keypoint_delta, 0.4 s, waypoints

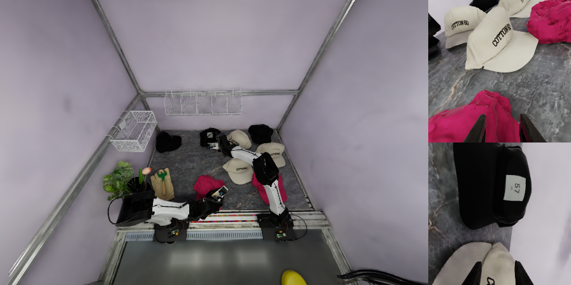R 43 769 631, -18 58 80, -8 -81 58, 36. L 43 778 250, 55 42 72, 70 25 -67, 32. Camera 872, 0 77 63, 100 0 0

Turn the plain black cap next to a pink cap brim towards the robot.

R500500500500497502500504497 L500493500501494504492492507
